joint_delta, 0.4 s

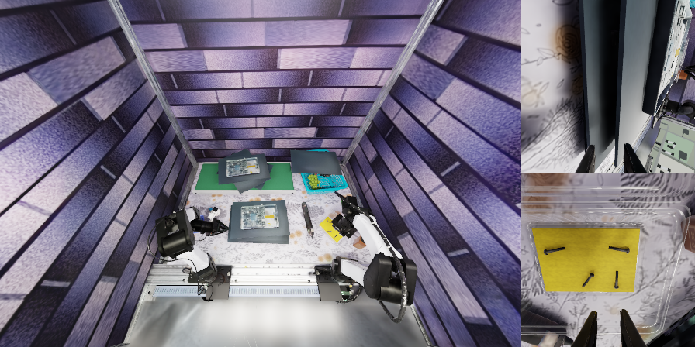R joints -9 69 43 -61 4 42, 183 -348 83, 6 -8 -100, -80 -60 0, 21. L joints 24 97 41 -59 50 31, 201 255 55, 8 -80 -59, 5 -59 81, 25. Camera -99 47 920, 63 1 -78, 0 -100 -2

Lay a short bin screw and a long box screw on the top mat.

R500500500500500500501 L551413578390366344501
